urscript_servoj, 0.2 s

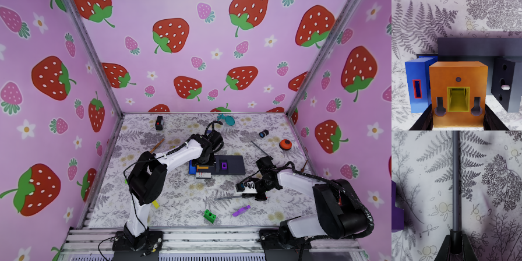R joints 15 82 33 -35 -28 -80, 185 -178 17, -4 48 -88, 99 10 1, 14. L joints -44 114 91 -55 -9 -42, 323 28 90, 25 -3 -97, -3 -100 2, 56. Camera -123 66 883, 64 0 -77, -1 -100 0
servoj([0.2531, 1.4361, 0.5686, -0.6060, -0.4857, -1.4047]) # right
rq_move(218) # right
servoj([-0.7687, 1.9922, 1.5866, -0.9628, -0.1614, -0.7303]) # left
rq_move(100) # left

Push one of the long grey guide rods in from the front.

rq_move(255) # right
servoj([-0.7634, 2.0157, 1.5632, -0.9281, -0.1600, -0.7185]) # left
rq_move(213) # left
